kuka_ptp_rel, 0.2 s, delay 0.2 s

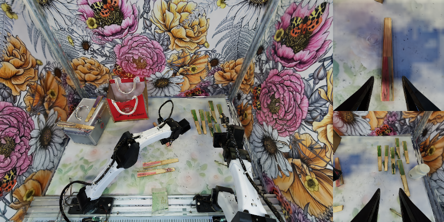R joints -12 52 36 -24 -9 -8, 293 -340 173, 78 0 -63, 0 -100 0, 39. L joints -53 147 131 -69 -29 -83, 367 -56 39, 44 24 -87, 50 -86 2, 59. Camera -134 -59 878, 65 -1 -76, -1 -100 0

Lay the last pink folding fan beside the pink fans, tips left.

R: GRIP(38.8)
L: PTP_REL {A1 0.03, A2 -0.41, A3 -1.71, A4 1.44, A5 0.24, A6 0.12}
L: GRIP(58.9)
